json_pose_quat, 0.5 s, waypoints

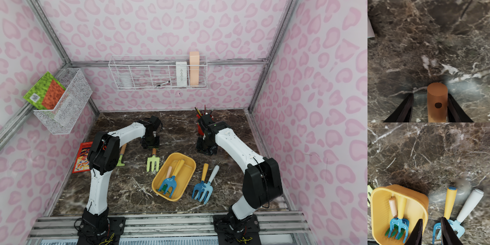R 291 -171 142, 18 18 -97, -23 -95 -22, 26. L 409 116 16, 15 0 -99, 0 -100 0, 41. Camera -152 -79 873, 66 0 -75, -2 -100 -2
{"right": {"position": [0.291, -0.171, 0.142], "rotation": [0.102, -0.984, 0.124, -0.076], "gripper": 0.026}, "left": {"position": [0.409, 0.116, 0.016], "rotation": [0.000, -0.997, -0.001, -0.076], "gripper": 0.041}}

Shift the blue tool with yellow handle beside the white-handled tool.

{"left": {"position": [0.394, 0.113, 0.087], "rotation": [0.002, -0.997, 0.004, -0.079], "gripper": 0.042}}
